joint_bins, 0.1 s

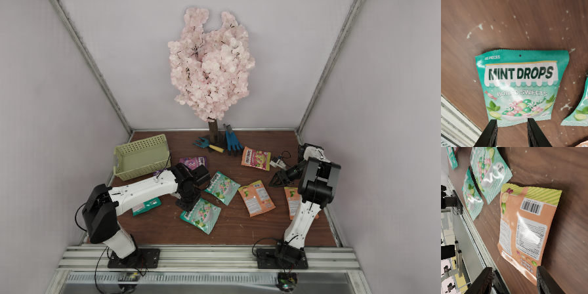R joints -22 119 87 -92 -39 -57, 292 -307 90, -19 75 -63, 30 -57 -76, 47. L joints -51 96 75 -69 0 -112, 187 73 99, -1 0 -100, 87 -49 -1, 31. Camera -125 -71 871, 65 2 -76, 1 -100 -2

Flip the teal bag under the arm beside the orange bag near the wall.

128 130 128 128 128 128 128 128 128 128 128 128 128 82
